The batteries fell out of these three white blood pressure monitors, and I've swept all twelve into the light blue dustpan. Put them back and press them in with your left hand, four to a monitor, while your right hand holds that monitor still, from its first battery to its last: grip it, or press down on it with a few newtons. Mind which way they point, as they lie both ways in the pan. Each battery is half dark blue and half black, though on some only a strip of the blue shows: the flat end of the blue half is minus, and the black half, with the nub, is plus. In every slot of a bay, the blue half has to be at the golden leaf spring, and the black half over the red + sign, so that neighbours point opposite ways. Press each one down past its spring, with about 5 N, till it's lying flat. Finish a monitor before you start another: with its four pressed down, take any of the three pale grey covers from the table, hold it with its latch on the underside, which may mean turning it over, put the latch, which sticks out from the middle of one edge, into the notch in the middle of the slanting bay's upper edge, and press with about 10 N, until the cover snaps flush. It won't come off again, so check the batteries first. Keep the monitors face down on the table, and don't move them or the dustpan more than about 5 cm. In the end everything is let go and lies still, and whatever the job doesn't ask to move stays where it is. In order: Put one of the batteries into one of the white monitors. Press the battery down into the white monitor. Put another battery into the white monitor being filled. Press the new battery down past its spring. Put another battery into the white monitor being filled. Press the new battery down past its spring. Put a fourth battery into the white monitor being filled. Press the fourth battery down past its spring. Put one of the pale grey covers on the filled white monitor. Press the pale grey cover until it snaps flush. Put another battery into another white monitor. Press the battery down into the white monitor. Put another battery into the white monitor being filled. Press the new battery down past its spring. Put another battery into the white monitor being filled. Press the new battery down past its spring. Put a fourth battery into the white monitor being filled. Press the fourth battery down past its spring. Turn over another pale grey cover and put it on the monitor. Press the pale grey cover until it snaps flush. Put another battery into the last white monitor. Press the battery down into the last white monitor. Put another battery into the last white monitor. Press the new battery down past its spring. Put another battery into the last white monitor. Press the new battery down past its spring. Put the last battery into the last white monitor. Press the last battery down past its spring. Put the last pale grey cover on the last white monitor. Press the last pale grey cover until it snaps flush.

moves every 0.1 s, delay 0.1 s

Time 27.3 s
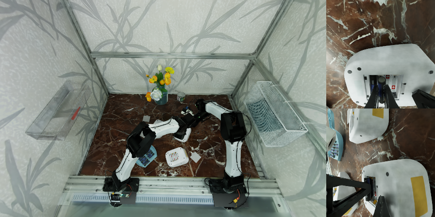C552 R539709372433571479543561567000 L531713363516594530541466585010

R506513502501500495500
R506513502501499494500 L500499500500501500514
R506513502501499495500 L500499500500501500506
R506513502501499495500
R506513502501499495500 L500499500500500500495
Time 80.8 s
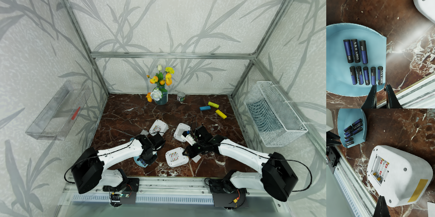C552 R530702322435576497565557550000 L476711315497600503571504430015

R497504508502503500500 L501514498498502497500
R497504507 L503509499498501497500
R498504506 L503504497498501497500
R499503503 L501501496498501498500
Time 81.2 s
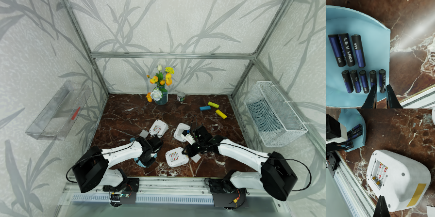C552 R529702323435576500566557549000 L474717315497600501570503429015

R499501501 L500499494
L499499493497500499500
L499498493497500499500
L498498493497500500500
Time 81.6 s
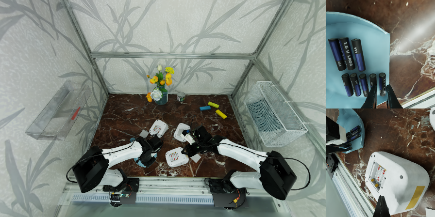C552 R529703324435576501567556549000 L475717315498600502570502428015

L498498493
L498498495
L499498496
L499498497
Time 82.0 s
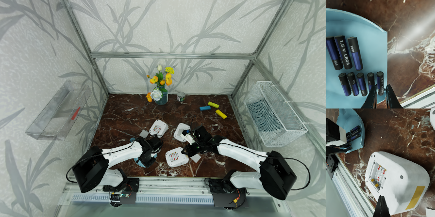C552 R529703324435576501567556549000 L475717314499600500570501428015

hold
hold
hold
hold
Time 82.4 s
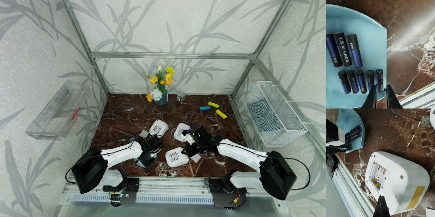C552 R529703324435576501567556549000 L475717314499600500570501428015

hold
R500507501500499501500 L501505501500499500500
R500515501500499503500 L501510501500498500500
R500518501 L500513501
R499516501 L501514501
R497509504502499503500 L502510502
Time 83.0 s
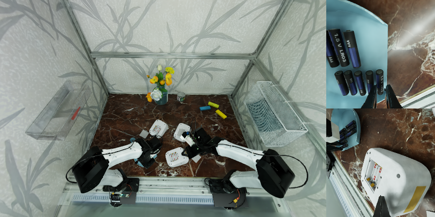C552 R529708323436576499567557548000 L474719313498600499570501429015

R497507505503499503500 L503506503
R499510503 L503504503
R500513502 L503503502
R502513501 L502503502
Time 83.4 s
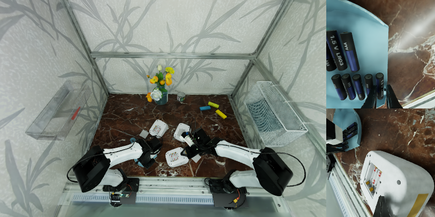C552 R528709324433574500564558550000 L474720313498600499571500429015

R504512500 L501503502
R506511499499501497500 L501503501
R507511499499501497500 L501502501
R507511499499501496500
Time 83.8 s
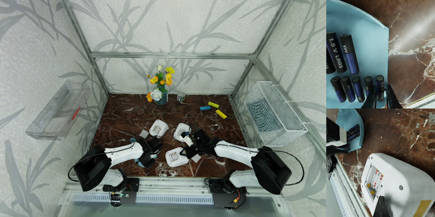C552 R527709324431572500562559551000 L474721314498600499571500429015

R507511498498501496500
R508510498498501496500
R508510498498501496500
R508509498498501496500
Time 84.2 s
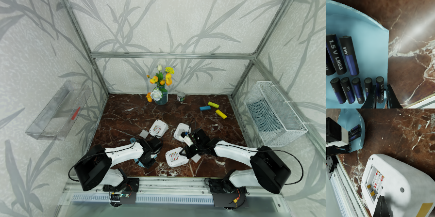C552 R526709324430571500561560552000 L475721314499600499571500430015

R508509498498502495500
R508509498498502495500
R508509498498502495500
R508509498498502495500
R508509498498502495500
R508509498498502495500
R508509498498502495500
R508509498498502495500
R508509498498502495500
R508509498498502495500 L500500500500500500485
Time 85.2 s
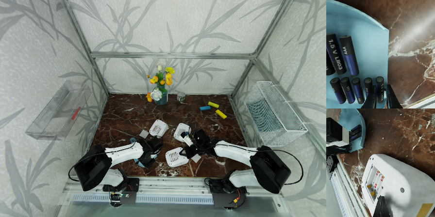C552 R526709324429571500560560552000 L474721314499600499571500430015

R508509498498502495500 L500500500500500500485
R508509498498502495500 L500500500500500500491
R508509498498502495500 L500500500500500500491
R508509498498502495500 L500500500500500500491
R508511498498502495500 L500488500
R508514498498502495500 L500475500
R508514498498502495500 L503455501501504499491
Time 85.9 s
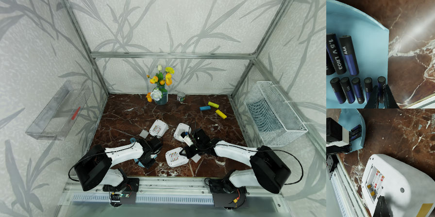C552 R526709324429571500560560552000 L474721314498600499571500430010

R508514498498502495500 L508438504502507497491
R509513498498502494500 L515446504503523496507
R510513498498502494500 L518461501503538496500
R510513498498502493500 L521480499504549497500
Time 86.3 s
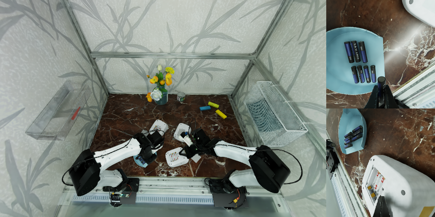C552 R526709325428570500559561553000 L479705316503600503564501423010

R510513497498502493500 L525488502505554496500
R510513498497503493500 L532491506507557495500
R510513498497503493500 L537492510509559493500
R510513498498503493500 L541493512511560491500
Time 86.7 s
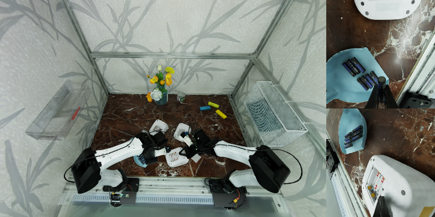C552 R526709325428570500559561553000 L484703315504600503519502402010

R510513497497503493500 L542493512512560490500
R510513497497503493500 L543493512513560490500
R510513498498503493500 L545493513514560489500
R510513498497503493500 L546494513515560489500
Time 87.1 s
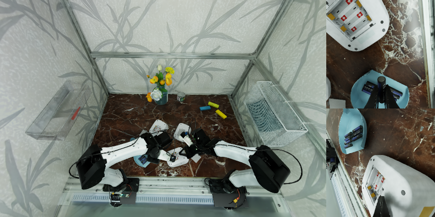C552 R526709325428570500559561553000 L492704317511599506465510407010

R510513497497503493500 L546495513516560489500
R510513498498503493500 L548498511517559490500
R510513497497503493500 L549501510517558489500
R510513497497503493500 L545504507513545490500
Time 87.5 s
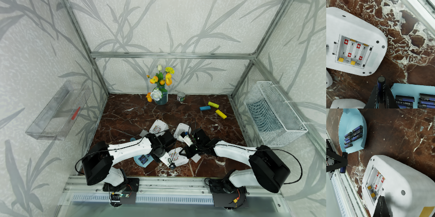C552 R526709325428570500559561553000 L501707320520598508422521441010

R510513498498503493500 L539506504510532491500
R510513498497503493500 L531503502507520492500
R510513498498503493500 L525501501505513493500
R510513498498503493500 L518498501503508494500
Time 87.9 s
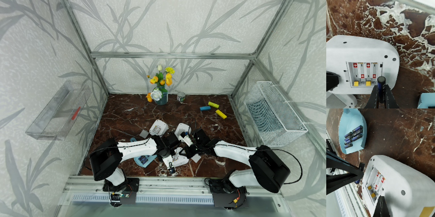C552 R526709325428570500559561553000 L509711320525596508410527467010

R510513498497503493500 L513497501502506495500
R510513497497503493500 L510497500501504496500
R510513498498503493500 L509497499500504496500
R510513498498503493500 L508497499500503496500
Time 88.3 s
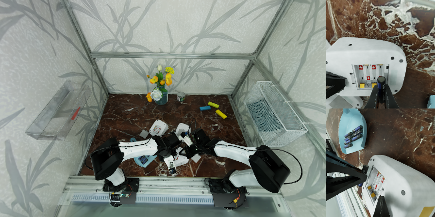C552 R526709325428570500559561553000 L511711321528595510409530472010

R510513497497503493500 L507497498500503497500
R510513498497503493500 L506498499500502497500
R510513498497503493500 L504498499
R510513497498503493500 L503499499
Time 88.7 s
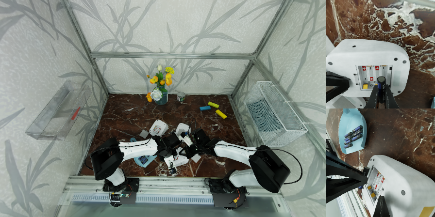C552 R526709325428570500559561553000 L513711321531595509409532474010

R510513497497503493500
R510513498497503493500
R510513497497503493500
R510513498497503493500
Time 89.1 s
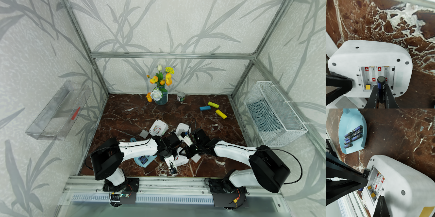C552 R526709325428570500559561553000 L513711321532594509409533474010

R510513498497503493500
R510513498498503493500
R510513497498503493500
R510513497497503493500 L500501499
R510513497497503493500 L500503498
R510513497497503493500 L500503498
R510513498497503493500 L500503499
R510513498498503493500 L501502501
R510513498497503493500 L501502502
